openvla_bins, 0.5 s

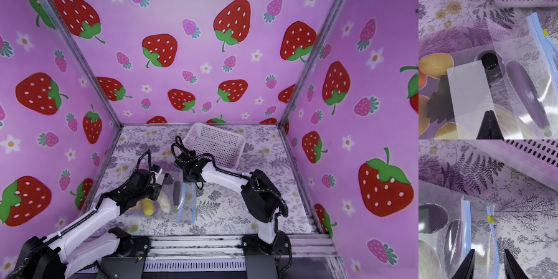R -87 185 870, -19 27 94, 98 -3 21, 34. L -251 230 842, 24 7 97, 93 29 -25, 0. Camera 900, 0 -63 -78

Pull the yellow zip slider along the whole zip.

128 128 128 128 128 128 93 129 127 128 128 128 128 0
